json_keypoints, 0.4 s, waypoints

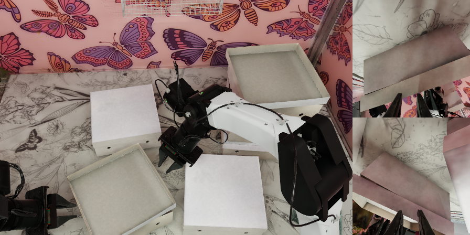R 282 19 108, -17 45 -87, -55 -78 -30, 23. L 160 235 109, 35 -57 -75, 94 18 31, 22. Camera -117 1 803, 62 -1 -78, 0 -100 1
{"right": {"points": [303.0, -35.2, 212.6, 294.0, 36.1, 114.1, 270.5, 2.6, 101.3]}, "left": {"points": [117.7, 303.0, 198.2, 179.5, 238.7, 115.2, 139.9, 231.2, 102.3]}}

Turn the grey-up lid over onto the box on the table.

{"right": {"points": [302.6, -28.0, 202.8, 298.0, 31.2, 95.8, 255.9, 9.2, 96.0]}, "left": {"points": [124.2, 302.6, 187.7, 181.4, 245.8, 95.7, 139.7, 222.9, 96.2]}}
